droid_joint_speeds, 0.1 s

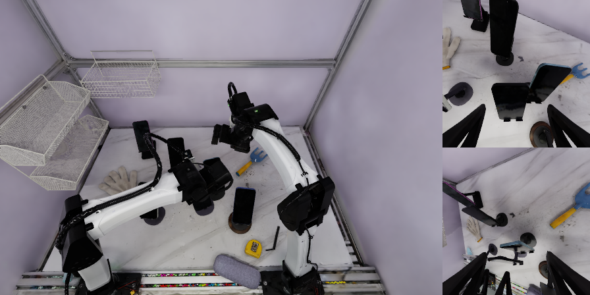R joints 22 113 122 -70 -12 31, 414 -87 240, 33 37 -87, -2 -92 -40, 92. L joints -58 107 96 -66 -38 -76, 295 17 182, 62 15 -77, 35 -93 10, 92. Camera -57 -62 795, 64 -1 -77, -1 -100 1

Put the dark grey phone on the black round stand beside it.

[0.00, 0.00, 0.00, 0.00, 0.00, 0.00, 0.00, 0.00, 0.00, 0.01, 0.01, 0.02, 0.03, 0.00]
